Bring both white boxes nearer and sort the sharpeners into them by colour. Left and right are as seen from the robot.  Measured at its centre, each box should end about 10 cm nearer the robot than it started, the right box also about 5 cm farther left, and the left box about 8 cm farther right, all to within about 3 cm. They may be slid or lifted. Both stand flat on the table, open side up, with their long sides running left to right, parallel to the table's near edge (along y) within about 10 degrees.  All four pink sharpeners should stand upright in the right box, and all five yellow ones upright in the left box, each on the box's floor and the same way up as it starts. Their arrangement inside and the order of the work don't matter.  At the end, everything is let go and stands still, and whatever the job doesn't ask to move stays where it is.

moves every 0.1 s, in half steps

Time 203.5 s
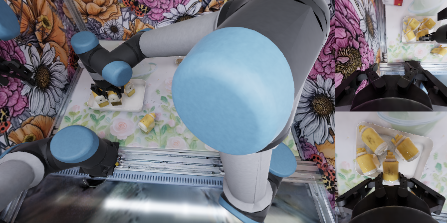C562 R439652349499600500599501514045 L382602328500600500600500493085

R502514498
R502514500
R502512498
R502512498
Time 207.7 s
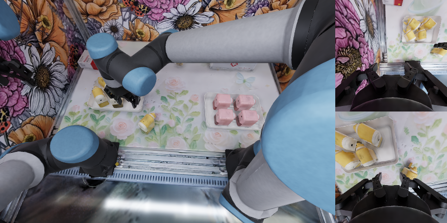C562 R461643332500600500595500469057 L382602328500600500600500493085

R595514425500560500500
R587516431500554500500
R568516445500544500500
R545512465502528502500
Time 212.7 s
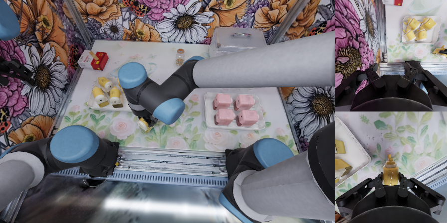C562 R478652319500600500579499438045 L382602328500600500600500493085

R477422536500484500490
R457418569500468500490
R462444561500472502490
R486474527502488502490
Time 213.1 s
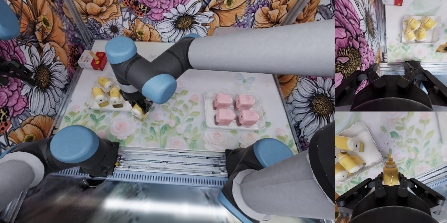C562 R473640327500600499587499450045 L382602328500600500600500493085

R500496504
R500494504
R498494502
R498494502
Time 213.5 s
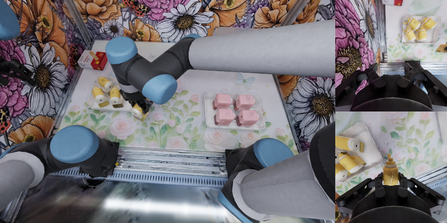C562 R473640328500600500587500450045 L382602328500600500600500493085

R500496502
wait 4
R489494515
R466482551500494500490
R441468593500488500490
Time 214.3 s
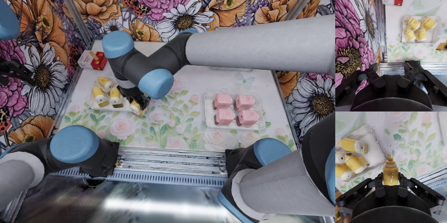C562 R470638331500600500587500451045 L382602328500600500600500493085

R429464620500484500490
R433470617498486500490
R454482586498490498490
R479496540
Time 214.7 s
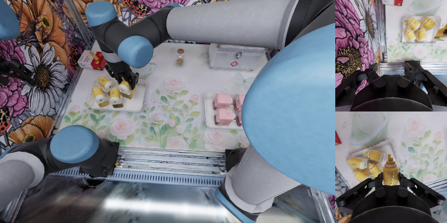C562 R458632351500600500591500459045 L382602328500600500600500493085

R497502510
R500506500
R500506500
R500506500
R500504500
hold
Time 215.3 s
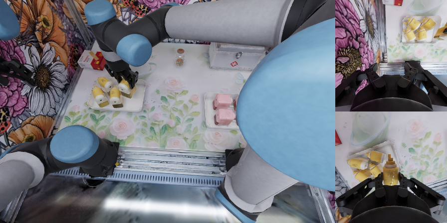C562 R458632352500600500591500460045 L382602328500600500600500493085

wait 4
R500512500
R500524500
R500534500
R502534500
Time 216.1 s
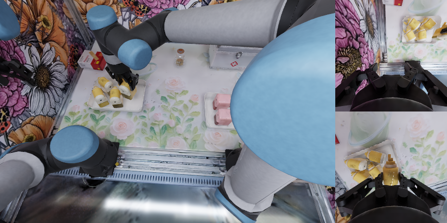C562 R458636352500600500591500460045 L382602328500600500600500493085

R502536500
R502534500
R502536500
R504534498
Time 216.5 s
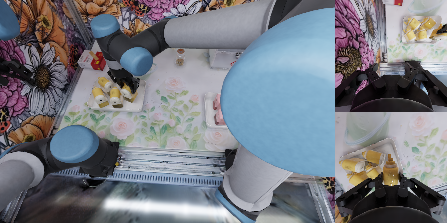C562 R458642352500600500591500460045 L382602328500600500600500493085

R504526498
R502522498
R502524500
R502526500
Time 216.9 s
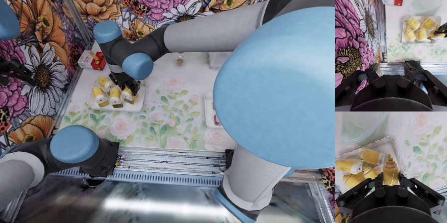C562 R458646352500600500591500460045 L382602328500600500600500493085

R502524500
R502522498
R504520498
R504518498
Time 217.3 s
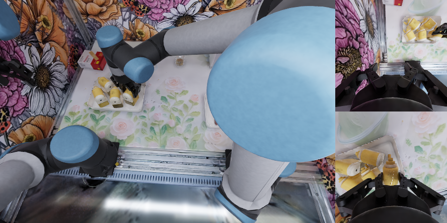C562 R458650352500600500591500460045 L382602328500600500600500493085

R502516498
R502516498
R502514498
R502514498
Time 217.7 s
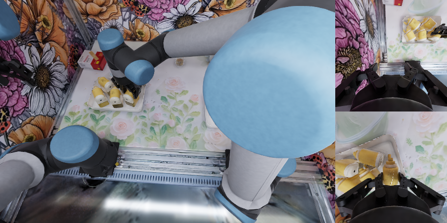C562 R458652352500600500591500460045 L382602328500600500600500493085

R502512498
R502512498
R502510498
R502510498
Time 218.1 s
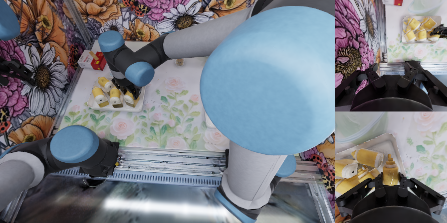C562 R458654352500600500591500460045 L382602328500600500600500493085

R502508498
R502508498
R502508498
R502508498
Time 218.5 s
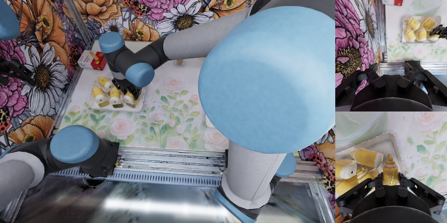C562 R458655352500600500591500460045 L382602328500600500600500493085

R502508498500498500490
R502508498
R502508498
R502508498
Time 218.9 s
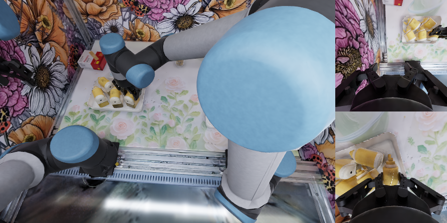C562 R458656353500600500592500460045 L382602328500600500600500493085

R502508498
R504510498
R504508498
R502504498
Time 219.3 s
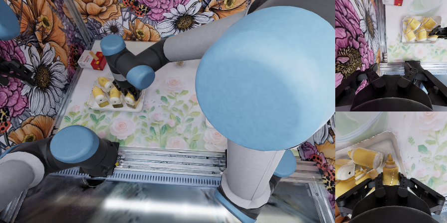C562 R458657352500600500592500460045 L382602328500600500600500493085

hold
hold
hold
R500500500500500500514
R500500500500500500513
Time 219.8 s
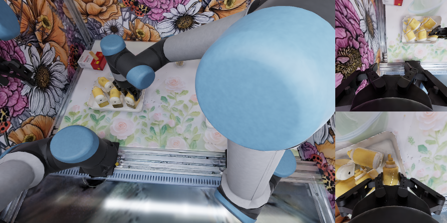C562 R458657352500600500592500460046 L382602328500600500600500493085

R500496500500500500513
R500494500500500500510
R500446500
R500398500
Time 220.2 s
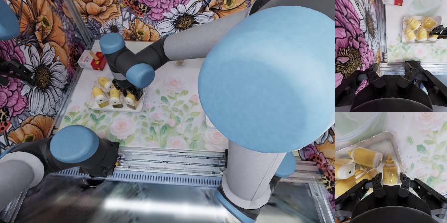C562 R459652352501600499592499460058 L382602328500600500600500493085

R498362502
R498362502
R498408502
R498456502
